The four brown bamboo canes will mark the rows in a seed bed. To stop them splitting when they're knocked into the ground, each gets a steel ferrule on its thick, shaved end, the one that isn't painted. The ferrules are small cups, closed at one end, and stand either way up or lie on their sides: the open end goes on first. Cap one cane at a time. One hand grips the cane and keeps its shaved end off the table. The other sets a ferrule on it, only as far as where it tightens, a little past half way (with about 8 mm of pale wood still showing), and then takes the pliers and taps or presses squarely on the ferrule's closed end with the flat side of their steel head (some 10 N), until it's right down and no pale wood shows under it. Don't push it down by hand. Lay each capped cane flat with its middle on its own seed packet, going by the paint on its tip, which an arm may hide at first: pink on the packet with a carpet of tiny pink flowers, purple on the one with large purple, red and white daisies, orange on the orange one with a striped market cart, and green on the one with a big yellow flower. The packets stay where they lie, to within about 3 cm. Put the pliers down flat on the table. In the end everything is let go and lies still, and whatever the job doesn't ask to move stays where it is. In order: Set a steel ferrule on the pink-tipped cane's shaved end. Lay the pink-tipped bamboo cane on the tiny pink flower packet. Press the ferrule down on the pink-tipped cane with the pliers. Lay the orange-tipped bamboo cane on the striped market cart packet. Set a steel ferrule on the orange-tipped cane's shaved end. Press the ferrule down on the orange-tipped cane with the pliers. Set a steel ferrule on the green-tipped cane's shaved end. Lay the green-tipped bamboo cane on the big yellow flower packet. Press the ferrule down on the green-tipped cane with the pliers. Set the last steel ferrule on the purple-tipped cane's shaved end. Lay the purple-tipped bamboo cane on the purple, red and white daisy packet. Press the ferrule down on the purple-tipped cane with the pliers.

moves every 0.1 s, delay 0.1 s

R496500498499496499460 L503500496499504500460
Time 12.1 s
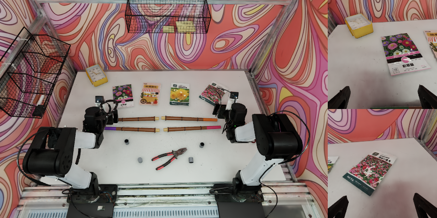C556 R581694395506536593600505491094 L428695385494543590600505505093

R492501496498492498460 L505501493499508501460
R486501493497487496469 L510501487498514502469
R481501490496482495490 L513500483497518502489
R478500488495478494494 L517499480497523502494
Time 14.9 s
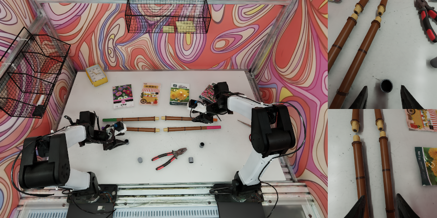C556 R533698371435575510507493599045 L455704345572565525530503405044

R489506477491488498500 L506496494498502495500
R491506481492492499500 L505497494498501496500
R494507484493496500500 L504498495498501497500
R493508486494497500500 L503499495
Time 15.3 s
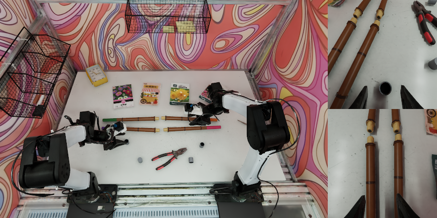C556 R531700367436576502498495600045 L456703345575562524529502404044

R493510486494498500500 L502500496
R493512486494498500500 L501501497
R494513486493498500500
R495510488493499500500
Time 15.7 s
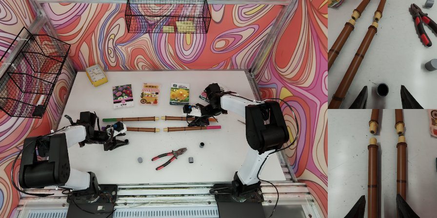C556 R529701366436576501496495600045 L457703344575562523529500404044

R497508489494500500500
R498506489494500500500
R499506488494500500500
R499504489494500500500
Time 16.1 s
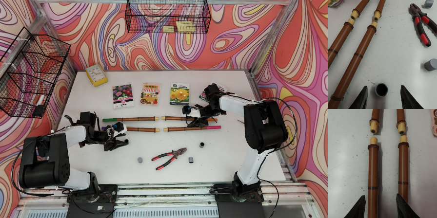C556 R528702366435576501495495600045 L457703344575562523529500404044

R499504488493500500500
R499504489494500500500
R499503491494500500500
R499503493496500500500
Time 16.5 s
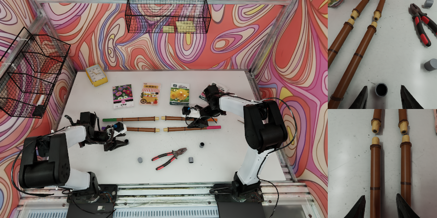C556 R528703365436577499495498600045 L457703344575562523529500404044

R499501496
R499499498
hold
hold
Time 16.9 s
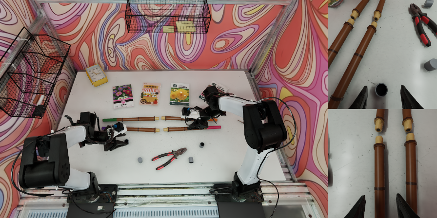C556 R528703363436577497496501600045 L457703344575562523529500404044

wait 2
L501505503
L502510505
L502515505
L501518504
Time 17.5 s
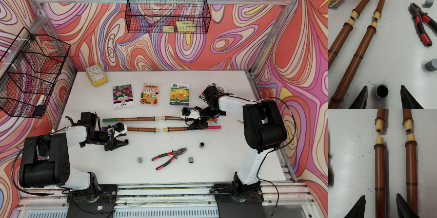C556 R528703363436577496495501600045 L457705344576561523528501404044

L500517504
L499514505
L499512505
L499512504
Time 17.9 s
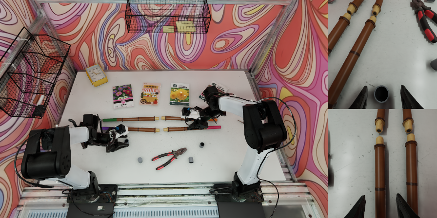C556 R528703363436577496495501600045 L458709345576561523528501404044

L499512503
L499512502
L499509502
L499506502
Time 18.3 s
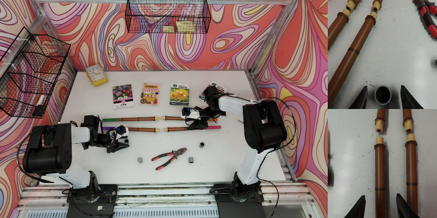C556 R528703363436577496495501600045 L458711345576561523528501404044

L499504502
L499504501
L499504500
L499504500
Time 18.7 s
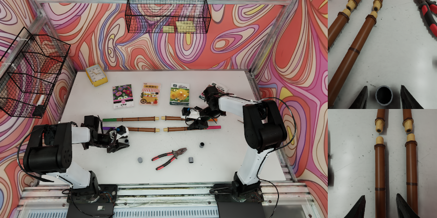C556 R528703363436577496495501600045 L458711345576561523528502404044

L499504500
L499503500
hold
hold
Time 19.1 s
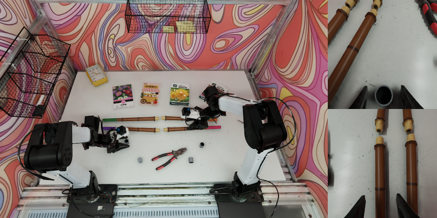C556 R528703363436577496495501600045 L457712345575562523529501404044

hold
L500500500500500501460
L500500500500500501460
L500500500500500500478
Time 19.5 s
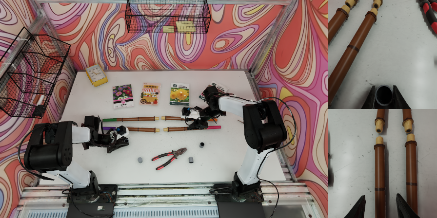C556 R528703363436577497495501600045 L457712345575562523529501404021

L500499500500500500480
L500499500500500500480
L500499500500500500480
L500494500499500505490
L500489500498500510490
L499484500496500516490
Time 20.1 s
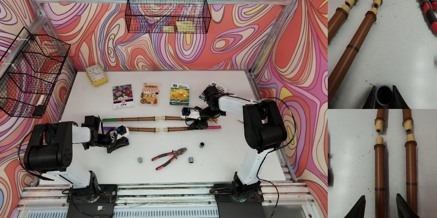C556 R528703363436577497495501600045 L458712344573565522528501404021

L498481502495499520490
L496487502493498523490
L495494498491497524490
L493501496491496525490
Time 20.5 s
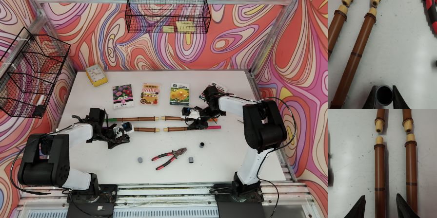C556 R528703363436577497495501600045 L459707346559579518525503403021

L492502497491495526490
L491500499493495526490
L491498502494495526490
L491500501494495526490
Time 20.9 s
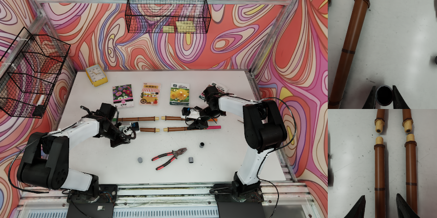C556 R528703363436577497495500600045 L458707345538592513525503403021

L490503500493495527490
L489502499493495527490
L489501500493496527490
L488499499493496527490
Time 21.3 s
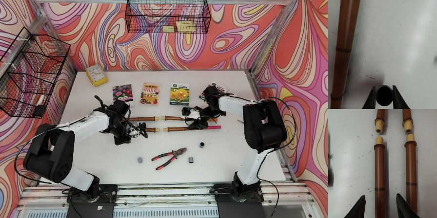C556 R528703363436577497495500600045 L458708345514599506525502403021

L488499498493496527490
L487502497494496527490
L487504496494497527490
L488503496495497520490
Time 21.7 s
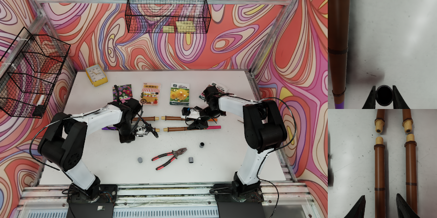C556 R528703363436577497495500600045 L457709345490599499525502403021

L488502498497497515490
L489502498498497512490
L492504499498498511490
L494506500498499511490
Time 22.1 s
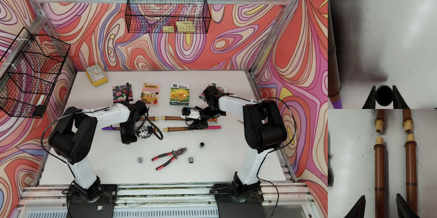C556 R528703363436577497495500600045 L455711344478598496527502404021

L495504500498500509490
L495500500499500506490
L496497500499500504490
L496498500499500503490
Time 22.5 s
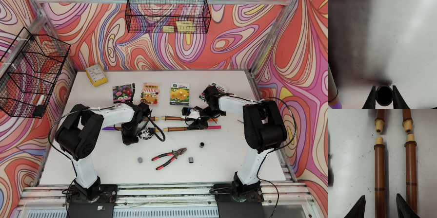C556 R528703363436577497495500600045 L455712344474596495527502404021

L496498499499500503490
L496498500499500503490
L497498499
L498498500
L498499499
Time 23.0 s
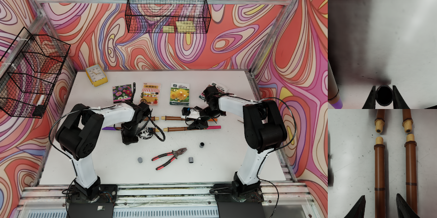C556 R528703363436577497495500600045 L454712344472596495527503404021

hold
hold
hold
hold
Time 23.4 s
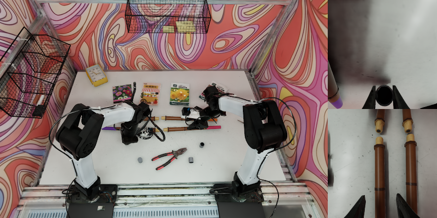C556 R528703363436577497495500600045 L454711344471596494527502404021

R500506499 L500500500500500500526
R501512498499502501500 L500500500500500500526
R501519498 L500499500500500500522
R500523500
R499518503
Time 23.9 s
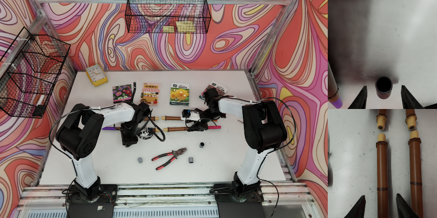C556 R528706362436577498496500600045 L454711344471596494527502404045

R499520503 L501496500501500495500
R500521501 L501494501503500491500
R500519500 L501494500503500490500
R500515499497501500500 L502493502505500485500
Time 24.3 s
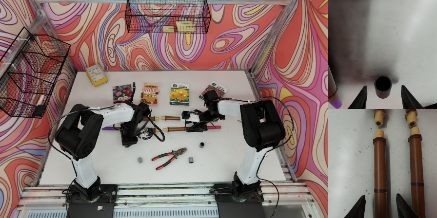C556 R528710363435576499496498600045 L453711343473596494528502404045

R500511500 L505494504506501480500
R500509499497501500500 L506497504507502477500
R500510498496501500500 L509498505507502476500
R501510498496501500500 L511499507507503478500
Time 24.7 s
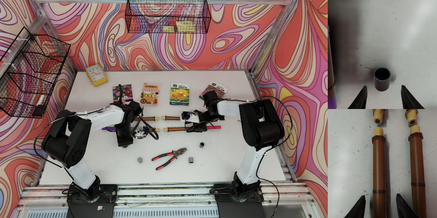C556 R528711363435576499496498600045 L452710342488599498530501405045

R500508498497501500500 L512500508507504480500
R500504499 L512502508507504483500
L511503507506504486500
L511504507506503490500
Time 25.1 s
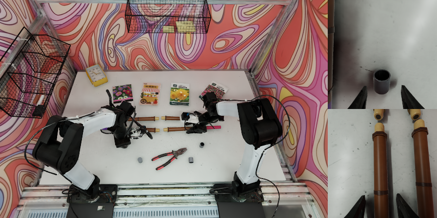C556 R528712363435576498497500600045 L453712343501600500530500405045

L510504507505503492500
L508502507505502493500
L507500506504502494500
L506500505503502495500
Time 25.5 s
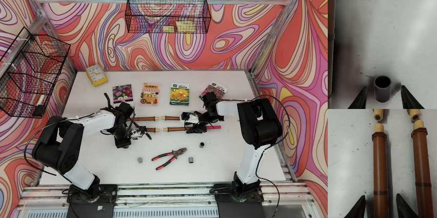C556 R528712363435576498497500600045 L454713343504600502529501404045

L506499504503502495500
L505499503503501495500
L505499503503501496500
L504499503502501496500
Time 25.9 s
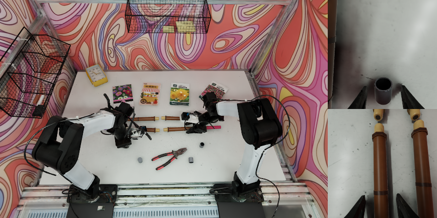C556 R528712363435576498497500600045 L454714343506600503529501404045

L504497504502501497500
L502497503
L501498501
hold
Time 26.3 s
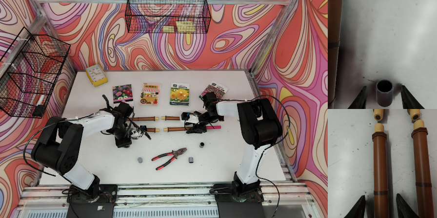C556 R528712363435576498497500600045 L455713345508600505528502404045

hold
hold
hold
R500501500500500500460 L499501499500500501460
R500501500500500500460 L499501499500500501460
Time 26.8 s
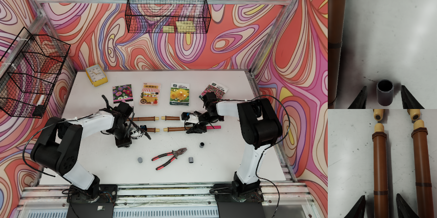C556 R528712363435576498497500600023 L455713345509600505528502404025

R500501500500500500478 L499500500500500501475
R501500500500500500482 L500500500500500501480
R500500500500500500482 L500500500500500501480
R500500499500500500482 L500500500500500501480
R500491499 L499491500
R501481499 L499482500
R501469499 L500469501
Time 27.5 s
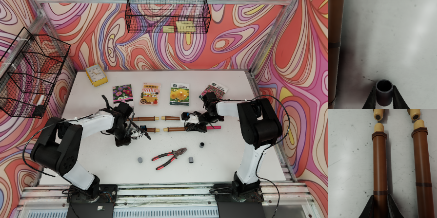C556 R528713363435576497497501600019 L455712344508600504528501404020

R500456500 L502459504502501500490
R498445505502500502490 L506456507506504500490
R498441505503500504490 L509458507508506502490
R496446505501501510490 L514464509511510503490
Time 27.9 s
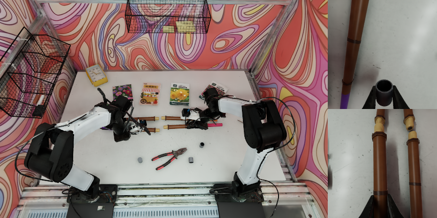C556 R528701364435576498497501600019 L457700347509599510526508404020

R494451504500501516490 L518467514514513504490
R493459507500502522490 L519470519517514504490
R490462510501502525490 L520470522519515503490
R488465512502501527490 L521469526521515503490
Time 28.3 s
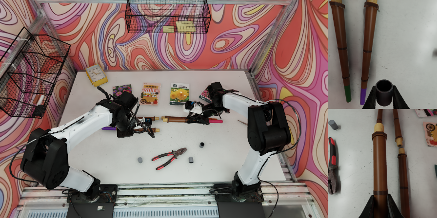C556 R526692365423564498499503600019 L462692350508597521511520403020

R487468513503501527490 L523467528522515502490
R488473511502501525490 L526465531524516501490
R490479510501501522490 L527464532524516501490
R493483508501501516490 L527463532525516501490
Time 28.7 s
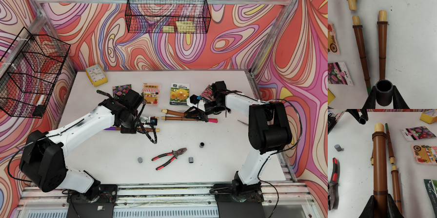C556 R523685368411545499501503600019 L468686356509593536495537407021

R496486507502500510490 L528461533525516500490
R498489505502500506490 L529460532526516500490
R499492503502500504490 L529458533526516499490
R499493503502500503490 L530456532527516499490
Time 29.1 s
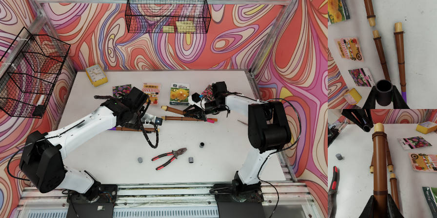C556 R522683369408538500501502600019 L475679362514585550478552418021

R500494503 L530456532526515499490
R500495502 L525462526521511498490
R500497502 L524464524519510497490
R500497501 L523469522517508497490
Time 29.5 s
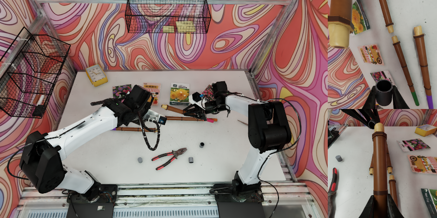C556 R522682369407537500501502600019 L481673368521577561467564431021

R500498501 L523471520516508497490
L522474518515507497490
L521479516512505497490
L520484514509503497490
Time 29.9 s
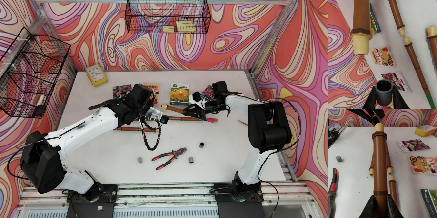C556 R522682369407536500501502600019 L485669371525571566462570440021

L519488512507501497490
L518490512507500497490
L518491511506500497490
L517490511506500496490
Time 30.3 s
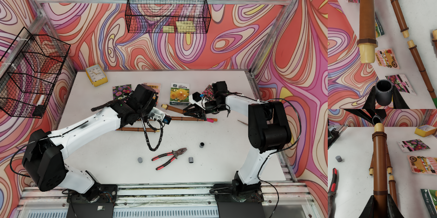C556 R522682369407536500501502600019 L488669371526569567460571442021

L514489511506499496490
L512488511506499496490
L510488511505499496490
L510488510505499496490
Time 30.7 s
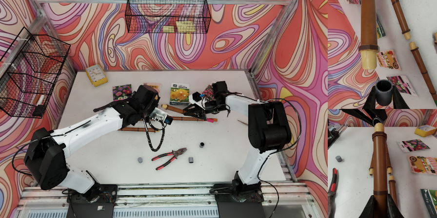C556 R522682370407536500501501600019 L489669372526569568460572443021

L510489510504499496490
L510489510504499496490
L508490508504499496490
L505493505503499497490
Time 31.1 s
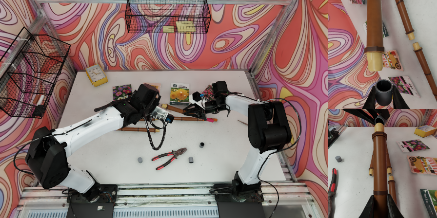C556 R522682370407536500501501600019 L491668374527567569461574445021

L502496502
L501498501
hold
hold
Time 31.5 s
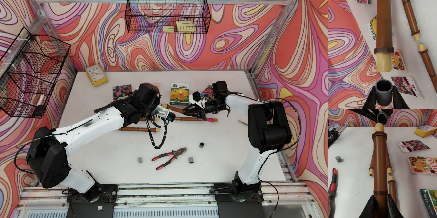C556 R522682370407536500501501600019 L491666374528565571463575446021

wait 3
L503504499499501500490
L505506499
L506507499499502499490
L507506499
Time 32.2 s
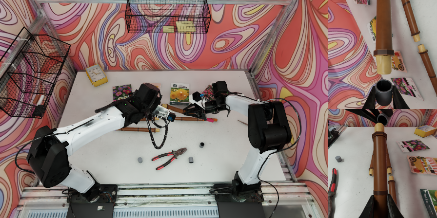C556 R522682370407536500501501600019 L492668374528565570463575445021

L507505499
L506506498
L505506497
L504504496
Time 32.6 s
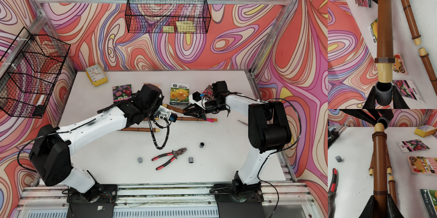C556 R522682370407536500501501600019 L494668374529565570463575446021

L503503497
L501503498
L499503500
L499503500
